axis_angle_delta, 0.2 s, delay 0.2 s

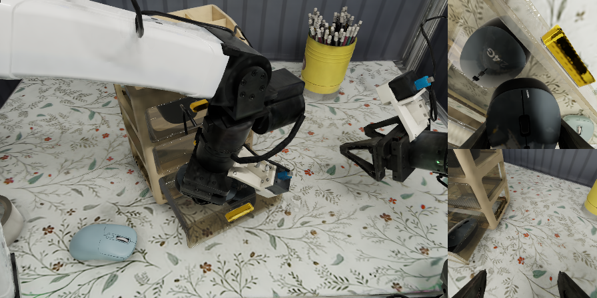R 249 -220 134, 68 60 -42, 64 -76 -4, 72. L 203 42 89, 25 18 -95, -94 28 -19, 62. Camera -133 30 497, 71 -3 -70, -4 -100 1

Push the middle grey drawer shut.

right position: 0.0 0.1 0.2; rotation: -0.20 -0.82 -0.54 0.4; gripper: 7.2
left position: -0.4 0.7 -2.9; rotation: 0.39 0.38 -0.84 20.8; gripper: 5.1
